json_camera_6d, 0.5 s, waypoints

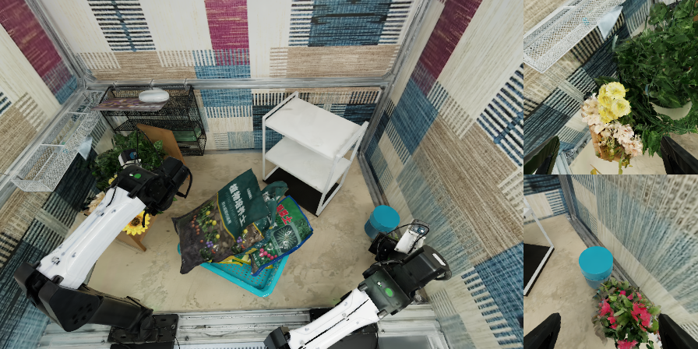R 387 191 670, 50 -26 82, 84 40 -38, 90. L -382 41 685, -78 -9 62, 62 -26 74, 94. Camera 893, -1 -62 -78
{"right": {"position": [0.387, 0.191, 0.670], "rotation": [0.228, -0.879, -0.420, 0.836, 0.398, -0.379], "gripper": 0.090}, "left": {"position": [-0.382, 0.041, 0.685], "rotation": [-0.097, -0.962, -0.257, 0.620, -0.260, 0.740], "gripper": 0.094}}

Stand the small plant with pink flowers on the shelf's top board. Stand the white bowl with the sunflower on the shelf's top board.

{"right": {"position": [0.413, 0.181, 0.667], "rotation": [0.239, -0.841, -0.485, 0.825, 0.440, -0.355], "gripper": 0.091}, "left": {"position": [-0.385, 0.041, 0.683], "rotation": [-0.080, -0.965, -0.251, 0.609, -0.247, 0.754], "gripper": 0.094}}
